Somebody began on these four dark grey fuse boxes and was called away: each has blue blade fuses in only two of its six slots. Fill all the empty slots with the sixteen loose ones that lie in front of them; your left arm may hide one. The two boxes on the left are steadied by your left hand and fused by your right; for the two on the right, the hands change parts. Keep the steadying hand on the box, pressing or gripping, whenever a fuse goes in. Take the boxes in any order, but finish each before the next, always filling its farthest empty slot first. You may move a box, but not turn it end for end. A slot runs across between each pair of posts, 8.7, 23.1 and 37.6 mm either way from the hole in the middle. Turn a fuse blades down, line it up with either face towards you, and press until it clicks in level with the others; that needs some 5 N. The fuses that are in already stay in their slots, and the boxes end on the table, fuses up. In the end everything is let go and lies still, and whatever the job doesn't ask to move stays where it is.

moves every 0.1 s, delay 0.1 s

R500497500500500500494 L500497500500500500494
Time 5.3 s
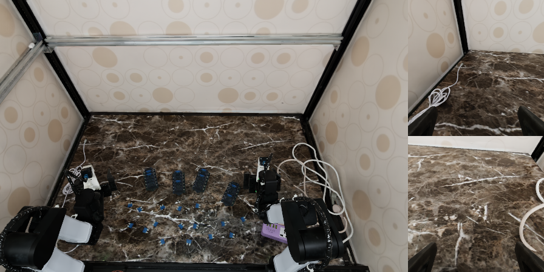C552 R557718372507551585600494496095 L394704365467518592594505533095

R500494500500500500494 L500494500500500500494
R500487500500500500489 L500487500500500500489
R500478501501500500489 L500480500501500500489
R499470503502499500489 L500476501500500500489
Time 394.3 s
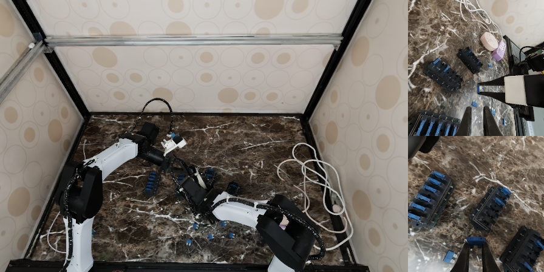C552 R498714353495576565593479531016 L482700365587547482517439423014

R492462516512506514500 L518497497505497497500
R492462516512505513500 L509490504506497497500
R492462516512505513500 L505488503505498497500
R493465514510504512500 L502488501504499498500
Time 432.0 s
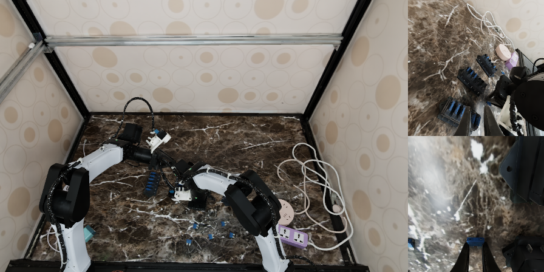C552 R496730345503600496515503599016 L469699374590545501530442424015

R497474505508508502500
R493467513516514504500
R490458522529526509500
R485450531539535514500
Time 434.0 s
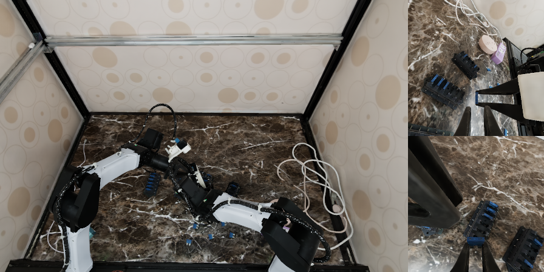C552 R496708353493571570596485524016 L486699362588545486516442420015

R493490506503500504500
R496496502
hold
hold
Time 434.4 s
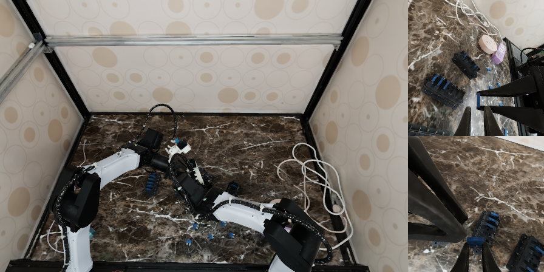C552 R494704356490567574597489523016 L486700362588545485516442420015

hold
L504501499
L507501499
L512504499500501501500
L517506498
L517508497
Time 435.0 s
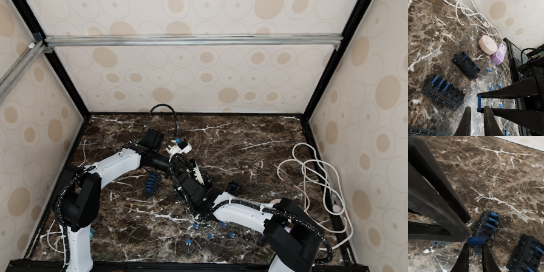C552 R494704356490567574597489523016 L487700362588545485516442420015

L514508496500501502500
L508507498
L505506499
L503505499
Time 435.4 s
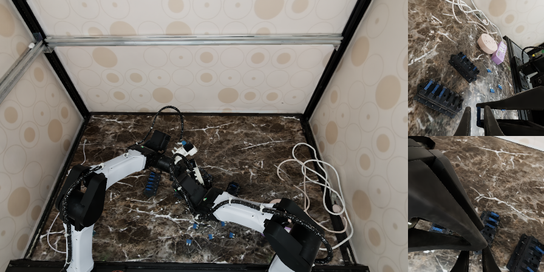C552 R494704355490567574597489523016 L491702361587546484515443419015

L503504498
L502503498
L502503498
L502503498
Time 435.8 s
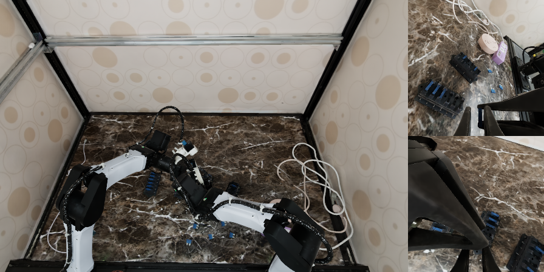C552 R494704355490567574597489523016 L491702361587546484515443419015

L502503498
L502503498
L501503498
L500503498
L499503498
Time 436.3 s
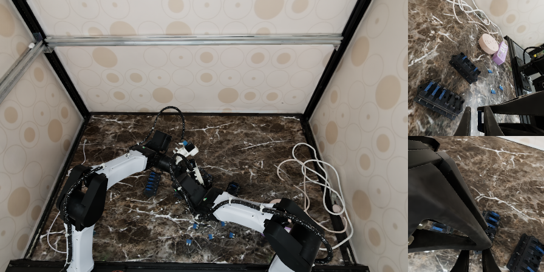C552 R494704355490567573597489523016 L492702361587546484516443419015

L499503498
L499502498
L499501498
hold
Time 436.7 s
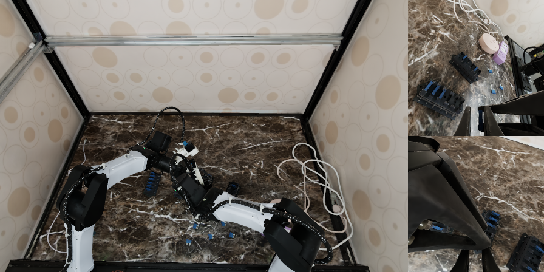C552 R494704355490568573597489523016 L492703361587546484516443419015

L499501499499500500495
L500500499499500500495
L500500499499500500493
L499500500499500500494
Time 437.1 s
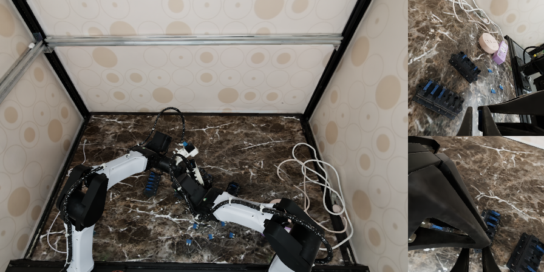C552 R494705355490568573596489524016 L492703361587546484515442420010

L499500501500499500495
R500499502 L498501503
L498501502
R499499502 L498501502
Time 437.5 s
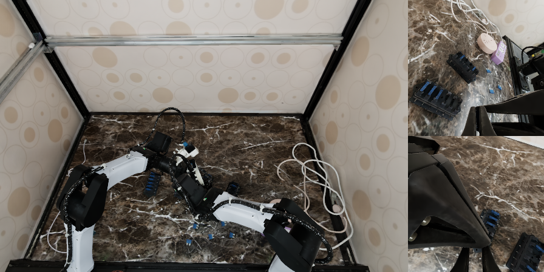C552 R494705355490568573596488524016 L492703360587545483514442420004

R499499502 L499501502500499501504
R499498502
R499498502
R499498502
R499498502
R499498501
R499499501
R499499501
R499499502
R499499501
R499499501
R499499501
R499499502
R499499501501500500540
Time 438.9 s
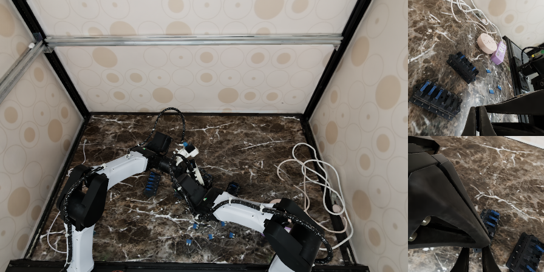C552 R494705355491568572596488524016 L492703360588545483515442420004

R499499501501500500540
R501501500500500499540 L501497498
R503503498498500498521 L502494496499503497500
R504504497498500498513 L502493495499503496500
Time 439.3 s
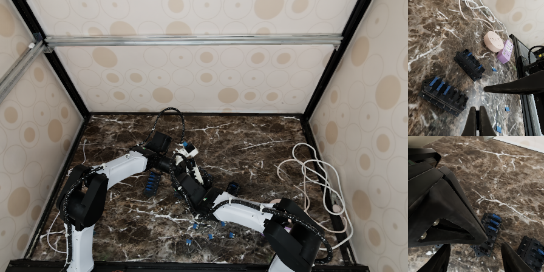C552 R493703356489566574597490523067 L491705362586550486520444420004

R504504497498500497500 L503493496499503496500
R504505497498500497500 L503493496500503496500
R504504497498500497500 L503493496500503496500
R503504497498500498500 L502495497500502497500
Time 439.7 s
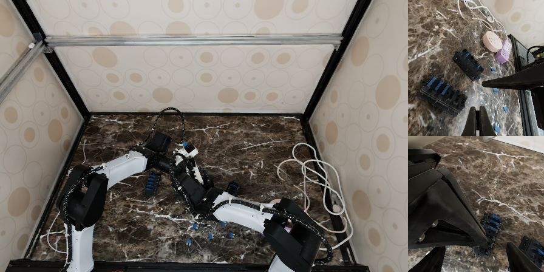C552 R493703356489566574597490523074 L491704361586549485519442420004

R504504494 L502496499
R504505492 L501498500
R505508487499502499500 L501497502
R506511482499504499500 L500497503
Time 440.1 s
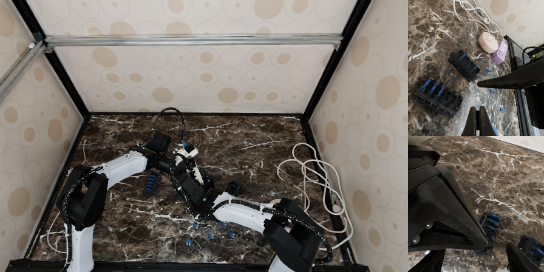C552 R493704356490566574597489523075 L492703360587546483516441421004

R510523480503514501500 L500496505503501500500
R515532482507523503500 L501495506504501500500
R518543488513530505500 L504502508511505501500
R520550493518534507500 L508510509517508503500
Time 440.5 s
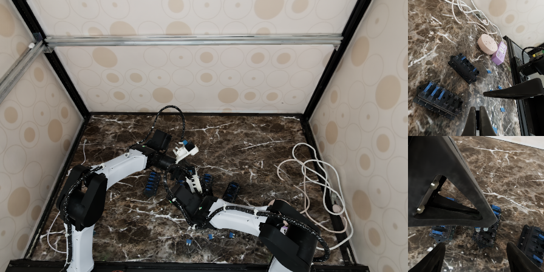C552 R493708351497562578599490512075 L492701361587546484514444418004

R520542499518529507500 L513521509526514505500
R518529503518522508500 L517530509533517507500
R515515507514515507500 L517534509537520508500
R512511509509509505500 L515535510538521509500
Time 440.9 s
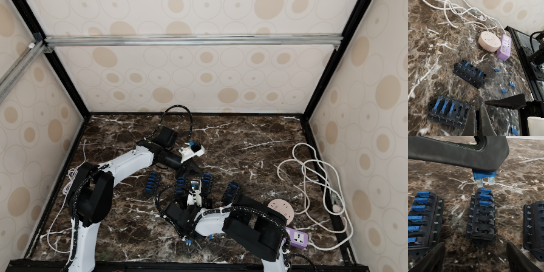C552 R495721350515551585599495486075 L497703364585550482501465406004

R512513509505505502500 L509531509532517508500
R513516509502503499500 L504529507526513507500
R514519507500502497500 L499526503516508507500
R512519506499501495500 L497523502510504506500
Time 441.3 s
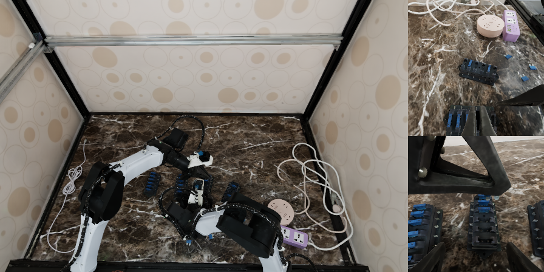C552 R495723353516546587598503481075 L502709365580557483484493402004

R511517503499500495500 L497521501506501505500
R511516502498500495500 L497520500504499505500
R511515499498500495500 L497520499502498505500
R510514498498500495500 L496519499502498504500
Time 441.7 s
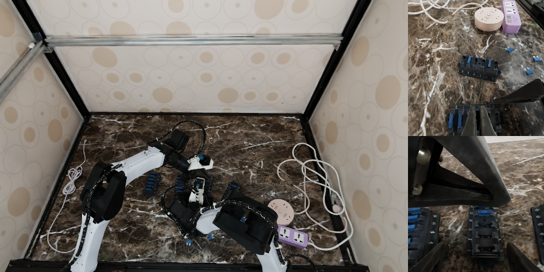C552 R496724356516545588598504480075 L502712365579559483480498402004

R510514496497500494500 L497515501502498504500
R511514495497500494500 L497512502502498504500
R511514495497500494500 L498510503502498504500
R511514495497500494500 L498510503502498504500
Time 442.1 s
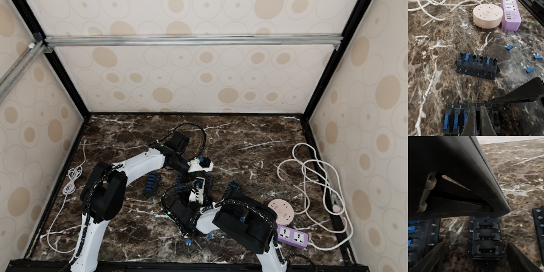C552 R496725356516545588598504480075 L501714364578560483480498402004

R510512496497500495500 L498510503502498504500
R507507498498500497500 L498509502501498503500
R504502499 L498508500
L498506500
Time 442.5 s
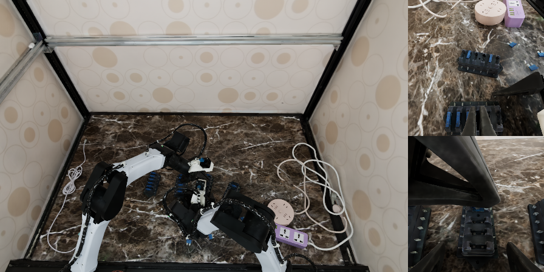C552 R498728355518546587598499480075 L501715365577562485481500402004

L499503500
hold
hold
hold
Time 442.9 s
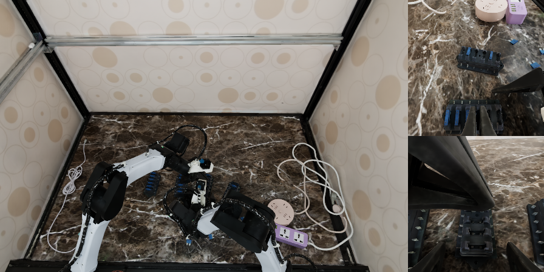C552 R499728355518546587598499480075 L501716365577562485481500402004

hold
R499500500500500500494
R499499500500500500494
R499500500500500500489 L500501499
R499500500500500500489 L500502500
R499499500500500500489 L500502500
